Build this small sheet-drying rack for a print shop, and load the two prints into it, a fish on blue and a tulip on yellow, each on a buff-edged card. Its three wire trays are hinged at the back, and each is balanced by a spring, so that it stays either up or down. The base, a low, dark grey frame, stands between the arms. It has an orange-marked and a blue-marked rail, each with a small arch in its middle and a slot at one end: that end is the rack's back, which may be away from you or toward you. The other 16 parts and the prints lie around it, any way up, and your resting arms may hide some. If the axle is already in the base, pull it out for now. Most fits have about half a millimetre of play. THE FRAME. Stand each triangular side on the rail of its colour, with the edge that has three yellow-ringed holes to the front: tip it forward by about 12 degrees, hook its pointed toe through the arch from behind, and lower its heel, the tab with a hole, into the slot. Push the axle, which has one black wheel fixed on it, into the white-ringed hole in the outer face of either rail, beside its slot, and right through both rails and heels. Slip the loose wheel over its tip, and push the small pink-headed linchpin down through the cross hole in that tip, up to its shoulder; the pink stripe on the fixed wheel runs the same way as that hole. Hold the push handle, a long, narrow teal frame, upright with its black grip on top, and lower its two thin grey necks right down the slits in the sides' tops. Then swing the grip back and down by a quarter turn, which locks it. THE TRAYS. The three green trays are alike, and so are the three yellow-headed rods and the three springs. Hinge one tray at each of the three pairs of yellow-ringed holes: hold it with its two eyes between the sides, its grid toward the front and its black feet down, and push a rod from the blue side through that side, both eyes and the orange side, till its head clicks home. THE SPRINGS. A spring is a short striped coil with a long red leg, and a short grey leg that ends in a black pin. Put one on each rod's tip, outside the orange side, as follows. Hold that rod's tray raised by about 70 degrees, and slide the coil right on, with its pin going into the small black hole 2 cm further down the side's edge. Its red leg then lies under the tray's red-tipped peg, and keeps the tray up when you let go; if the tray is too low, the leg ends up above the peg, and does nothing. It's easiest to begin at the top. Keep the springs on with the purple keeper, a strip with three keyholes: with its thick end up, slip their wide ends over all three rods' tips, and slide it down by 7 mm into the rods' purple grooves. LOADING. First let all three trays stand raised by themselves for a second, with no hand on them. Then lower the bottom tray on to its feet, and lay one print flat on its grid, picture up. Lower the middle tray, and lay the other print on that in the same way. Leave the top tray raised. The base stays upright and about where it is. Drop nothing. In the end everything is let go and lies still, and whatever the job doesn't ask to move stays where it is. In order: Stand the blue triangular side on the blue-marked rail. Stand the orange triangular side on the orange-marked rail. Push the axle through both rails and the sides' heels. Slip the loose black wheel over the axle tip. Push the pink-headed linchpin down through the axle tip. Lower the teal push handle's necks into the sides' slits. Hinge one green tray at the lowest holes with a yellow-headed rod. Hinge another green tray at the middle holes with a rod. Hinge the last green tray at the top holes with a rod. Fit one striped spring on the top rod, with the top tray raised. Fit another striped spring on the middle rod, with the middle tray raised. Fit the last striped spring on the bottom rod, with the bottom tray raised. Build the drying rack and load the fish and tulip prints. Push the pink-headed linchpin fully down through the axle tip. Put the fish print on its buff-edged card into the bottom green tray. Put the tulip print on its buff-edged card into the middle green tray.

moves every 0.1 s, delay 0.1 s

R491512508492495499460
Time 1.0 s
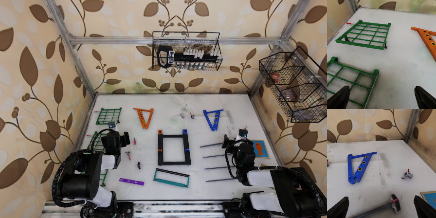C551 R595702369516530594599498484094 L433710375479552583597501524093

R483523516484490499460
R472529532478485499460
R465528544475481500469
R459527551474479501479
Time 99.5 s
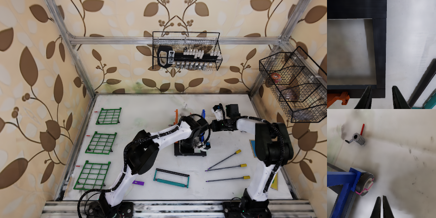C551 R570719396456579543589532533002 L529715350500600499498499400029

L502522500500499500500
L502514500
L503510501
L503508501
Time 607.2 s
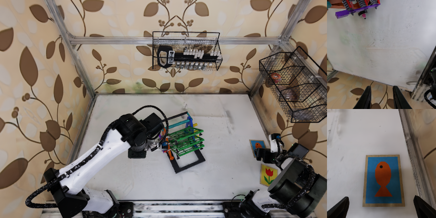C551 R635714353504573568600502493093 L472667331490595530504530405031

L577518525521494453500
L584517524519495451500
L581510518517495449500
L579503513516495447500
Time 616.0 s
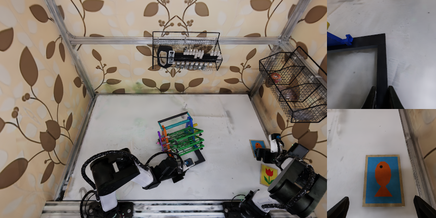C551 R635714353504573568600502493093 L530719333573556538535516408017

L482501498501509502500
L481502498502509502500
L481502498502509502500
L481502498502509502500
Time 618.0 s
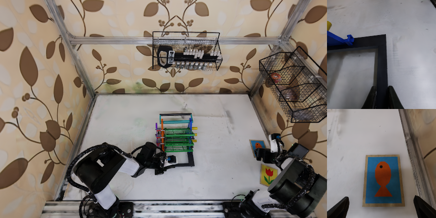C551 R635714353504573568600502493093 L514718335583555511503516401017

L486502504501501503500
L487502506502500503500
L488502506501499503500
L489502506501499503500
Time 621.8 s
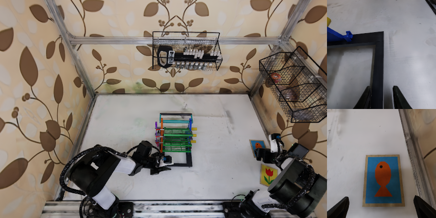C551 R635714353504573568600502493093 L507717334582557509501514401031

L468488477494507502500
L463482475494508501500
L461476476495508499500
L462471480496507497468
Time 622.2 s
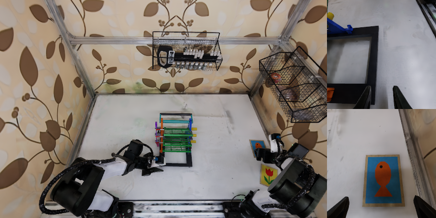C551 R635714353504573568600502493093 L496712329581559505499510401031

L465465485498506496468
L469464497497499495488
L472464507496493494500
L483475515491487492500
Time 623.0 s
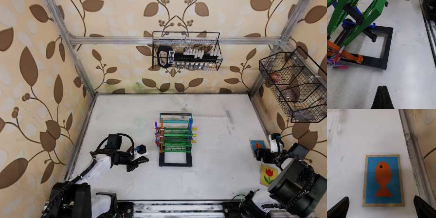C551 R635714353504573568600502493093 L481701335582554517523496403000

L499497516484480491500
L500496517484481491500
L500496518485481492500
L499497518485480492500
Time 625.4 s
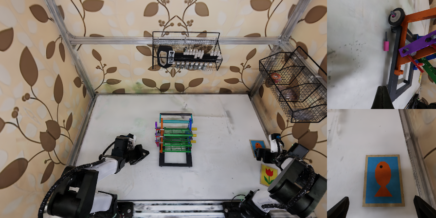C551 R635714353504573568600502493093 L481715351565563543563424516000

L519500533509497499500
L515498528508498500500
L513500523506500500500
L509496520506500500500
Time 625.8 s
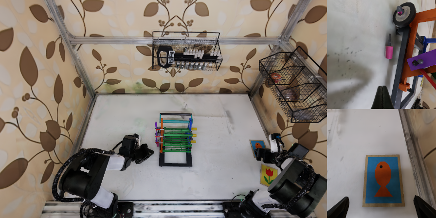C551 R635714353504573568600502493093 L486721354564564541564425517000

L505492519507499500500
L503489518508499500500
L503489518508499500500
L502489517507499500500
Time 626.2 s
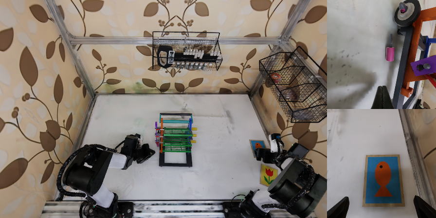C551 R635714353504573568600502493093 L487721354565564541564425517000

L502490517507499500500
L502491514506499500500
L501495509504499500500
L500498504
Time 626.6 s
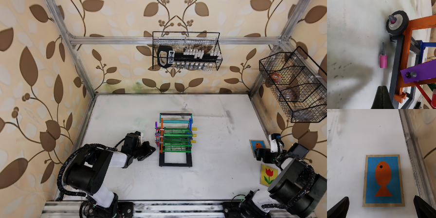C551 R635714353504573568600502493093 L487719358564562545564424514000

hold
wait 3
L502500501501500500500
L503500503
L505501504502501499500
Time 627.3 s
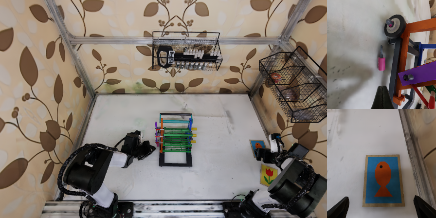C551 R635714353504573568600502493093 L488719359564562546564424513000

L506502505
L506503505
L507502505
L507502505
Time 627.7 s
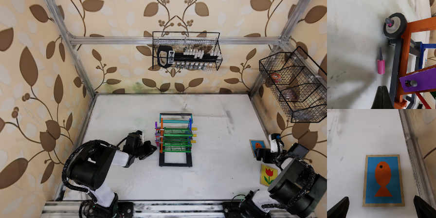C551 R635714353504573568600502493093 L490721360565561545564424512000

L507502505
L506504504500500499500
L506505504
L502504508499498499500
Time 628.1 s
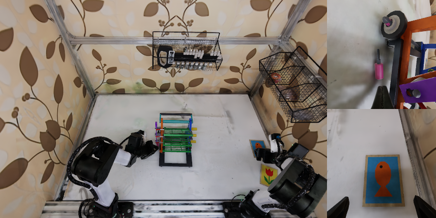C551 R635714353504573568600502493093 L492722361565561545564424511000

L500502510499496499500
L497499513500491498500
L495498514500486498500
L493499512499484498500
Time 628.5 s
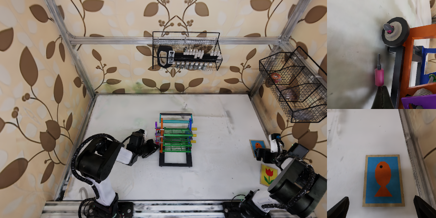C551 R635714353504573568600502493093 L492722365563560549563423514000

L492500510499483499500
L492502507498484499500
L491505504497485500500
L491506502497489500500
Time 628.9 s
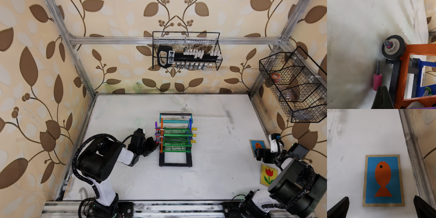C551 R635714353504573568600502493093 L491721368556559558560423521000

L490508500497493500500
L490508500497496500500
L490507500497498500500
L489507500497498500500
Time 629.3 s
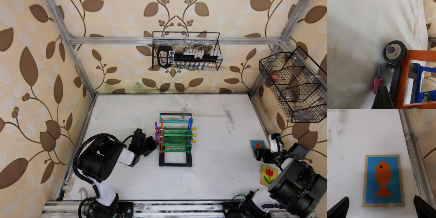C551 R635714353504573568600502493093 L491721369554559560559423524000

L488507502497498501500
L490507502497499501500
L492505502
L495504500
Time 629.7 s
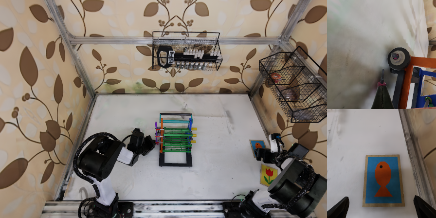C551 R635714353504573568600502493093 L488722371552560561558423525000

L497504498
L498505496
L498505496
L498505496
L498505496
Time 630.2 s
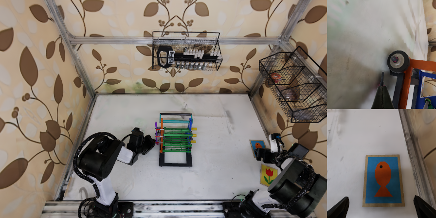C551 R635714353504573568600502493093 L487722372552560561558423525000

L498505496
L499503497
L499502498
hold
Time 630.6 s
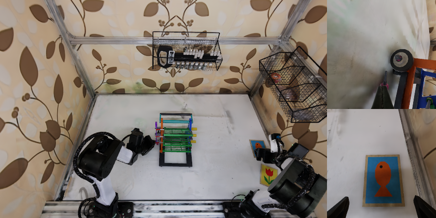C551 R635714353504573568600502493093 L487723371553561559559424527000

hold
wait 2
L502503495497504499500
L503505490494510499500
L503504491493513499500
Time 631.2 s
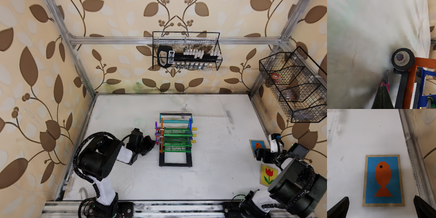C551 R635714353504573568600502493093 L487724370555562556559424527000

L503501493493515498500
L502499495493516498500
L501500495492516498500
L501500495492516498500
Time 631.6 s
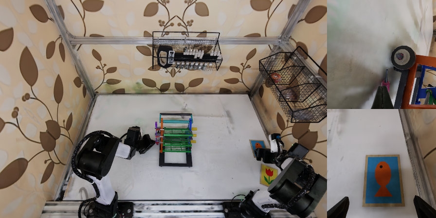C551 R635714353504573568600502493093 L486722371562563546561424523000

L501500494492516498500
L502501492493516498500
L502501492494517498500
L505501491495519499500
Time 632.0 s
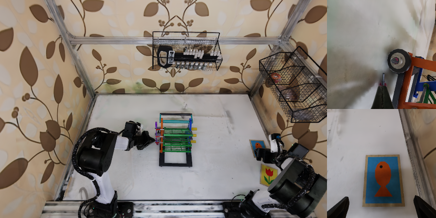C551 R635714353504573568600502493093 L486721373569564535562424518000

L507501491497521499500
L508500491497521499500
L508501491497521499500
L508501494497518499500
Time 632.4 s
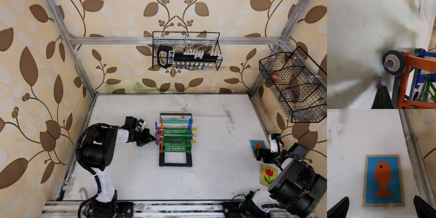C551 R635714353504573568600502493093 L487721375574564522565424506000

L509500498498515499500
L509500499499508499500
L509501499499503498500
L509503496498501498500
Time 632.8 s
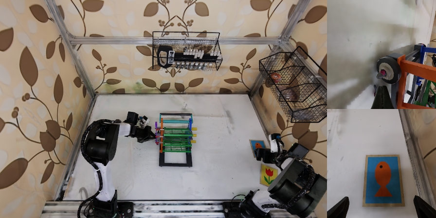C551 R635714353504573568600502493093 L489720377575564516565424498000

L509505496
L507507494497501498500
L505509494497501499500
L501507495497500499500
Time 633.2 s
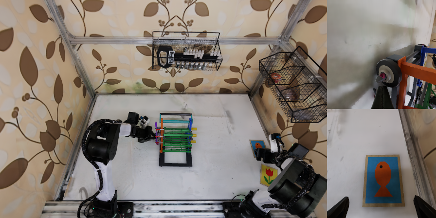C551 R635714353504573568600502493093 L490722378575564516565424498000

L498505496497500498500
L496502500499496498500
L496501503499492498500
L495500503499486497500
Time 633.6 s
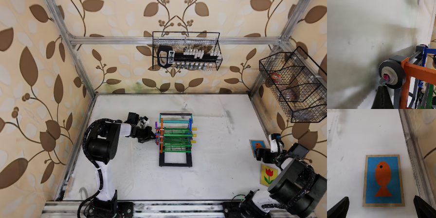C551 R635714353504573568600502493093 L489723378575563517565424499000

L495497503500482497500
L493493504501478498500
L491493503500476499500
L491494503500475500500
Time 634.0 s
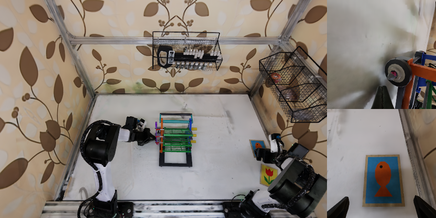C551 R635714353504573568600502493093 L487724377573562529562422511000

L491492503501475499500
L495490502502477499500
L495491500502479499500
L497494496501485500500
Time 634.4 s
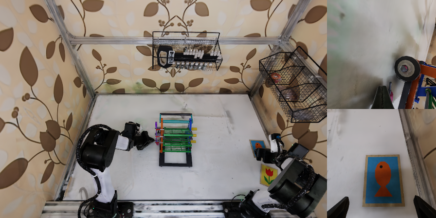C551 R635714353504573568600502493093 L485725374565563541558423525000

L499496492500490500500
L500496495501494500500
L500496497501496500500
L500496499501497500500
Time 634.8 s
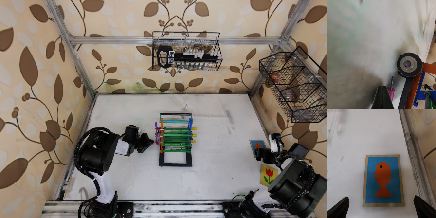C551 R635714353504573568600502493093 L484725372563563545557423529000

L500496499
L500496499
L500496499
L500496500
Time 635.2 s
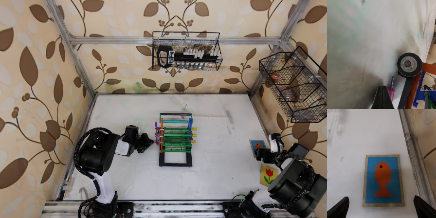C551 R635714353504573568600502493093 L484725372562564546557423530000

L501496501
L501496502
L501498501
hold
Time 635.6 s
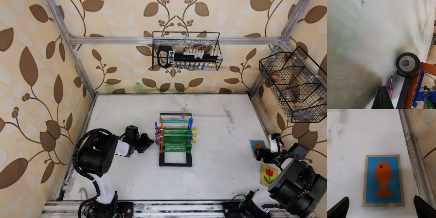C551 R635714353504573568600502493093 L484724372561563547556423530000

hold
hold
L501501496499505500500
L503503492498511501500
L504502491498516501500
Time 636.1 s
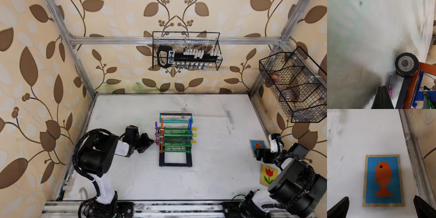C551 R635714353504573568600502493093 L485724371563564545558424528000

L506500493498519500500
L506499496498520500500
L505501495496520500500
L505505493495519500500
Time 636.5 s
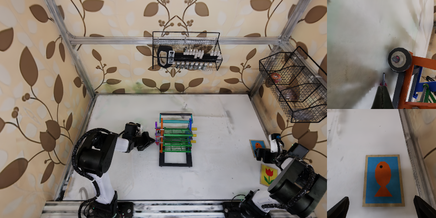C551 R635714353504573568600502493093 L487721373568563537562423517000

L504506492494519500500
L504507492494518500500
L504506493495517499500
L505506493495516499500
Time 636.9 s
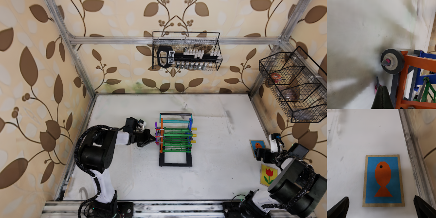C551 R635714353504573568600502493093 L488720374572564527565424507000

L505507492494515499500
L506505495495514499500
L507504498496513498500
L508505499496508498500
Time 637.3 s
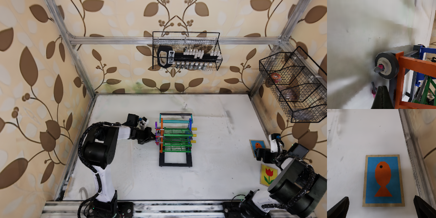C551 R635714353504573568600502493093 L490719376574564519566425499000

L508507499496504498500
L506510496496502498500
L506511496496502498500
L505512496496502498500
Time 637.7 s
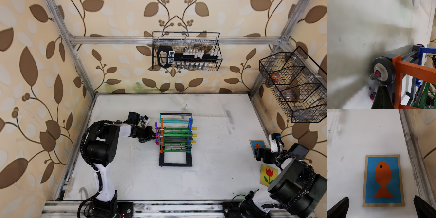C551 R635714353504573568600502493093 L491720377575564518565424497000

L503514495495502498500
L502514495495502498500
L501513496495501498500
L501510496496501498500
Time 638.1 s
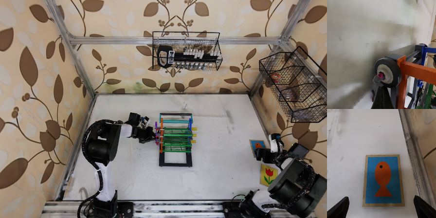C551 R635714353504573568600502493093 L491722377575565516566425498000

L501508496496501498500
L501507496496501498500
L501507496496501498500
L501507496496501498500
L501507496496501498500
L501506496496501498500
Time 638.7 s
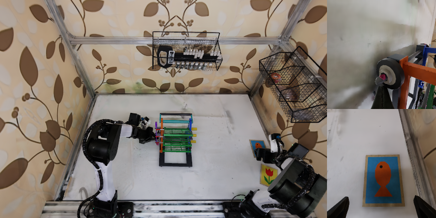C551 R635714353504573568600502493093 L491723376575564516565424499000

L501503497497501498500
hold
hold
hold
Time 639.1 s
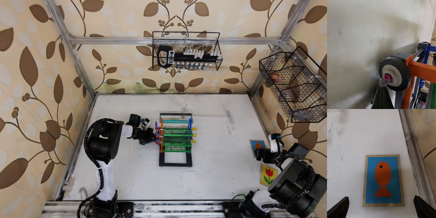C551 R635714353504573568600502493093 L492724376576563514564423499000

hold
hold
hold
hold
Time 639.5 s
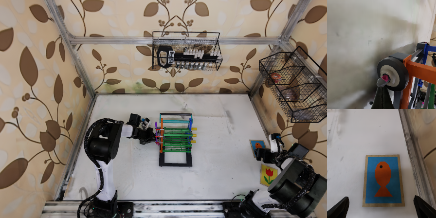C551 R635714353504573568600502493093 L492724376576563513564423500000

L498502499
L497502499
L495502499
L493502500
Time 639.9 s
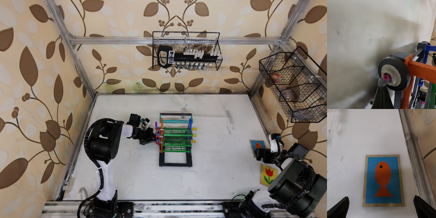C551 R635714353504573568600502493093 L492724375576563513564423500000

L492502499500498501500
L492502499500497500500
L492501498501496500500
L491501498501494500500
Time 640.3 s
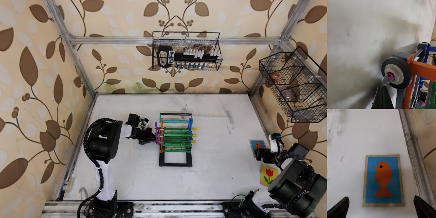C551 R635714353504573568600502493093 L490724375576563514564423501000

L491499499501492500500
L490498499501490501500
L489498498501490502500
L489498497501490503500
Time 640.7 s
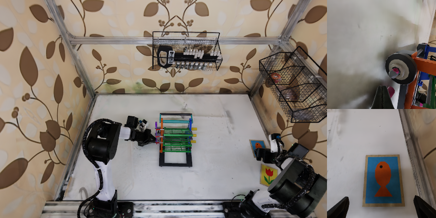C551 R635714353504573568600502493093 L489725374577561517562421505000

L489499496501491503500
L489500495501492504500
L489498496501493504500
L489497498501494504500
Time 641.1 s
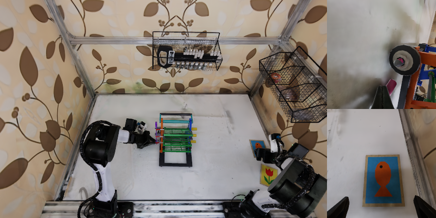C551 R635714353504573568600502493093 L488725372576562520561422508000

L489495501501494504500
L489493502501494503500
L490492502501495503500
L490491502502495503500
